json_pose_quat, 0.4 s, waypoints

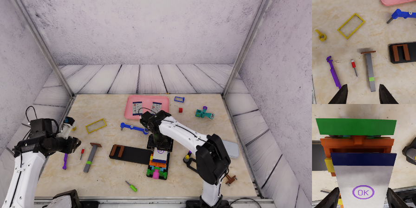R 239 -90 125, -2 -6 -100, -17 -98 6, 68. L 248 323 193, 54 -15 -83, -26 -97 0, 44. Camera -133 -67 892, 66 0 -75, 0 -100 0
{"right": {"position": [0.239, -0.090, 0.125], "rotation": [0.029, 0.996, -0.084, -0.008], "gripper": 0.068}, "left": {"position": [0.248, 0.323, 0.193], "rotation": [0.040, 0.947, -0.126, 0.292], "gripper": 0.044}}

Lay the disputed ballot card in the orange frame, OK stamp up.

{"right": {"position": [0.241, -0.091, 0.125], "rotation": [0.028, 0.996, -0.088, 0.004], "gripper": 0.064}}
